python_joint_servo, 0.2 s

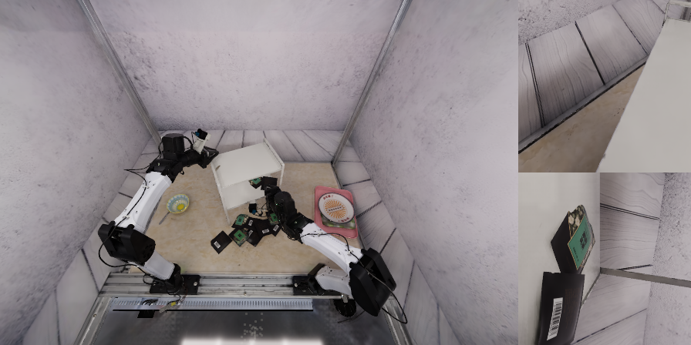R joints 38 69 41 10 15 -86, 338 -94 234, 89 37 -29, 26 11 96, 50. L joints -10 93 97 -29 32 13, 450 143 372, 69 -64 -35, -68 -74 0, 12. Camera -129 -63 893, 66 1 -75, 1 -100 0
right.servo_j([0.669, 1.198, 0.714, 0.182, 0.256, -1.501])
right.gripper.move(0.050)
left.servo_j([-0.168, 1.621, 1.694, -0.508, 0.550, 0.226])
left.gripper.move(0.012)

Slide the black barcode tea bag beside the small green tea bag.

right.servo_j([0.615, 1.328, 0.805, 0.207, 0.321, -1.476])
left.servo_j([-0.168, 1.633, 1.669, -0.575, 0.544, 0.228])
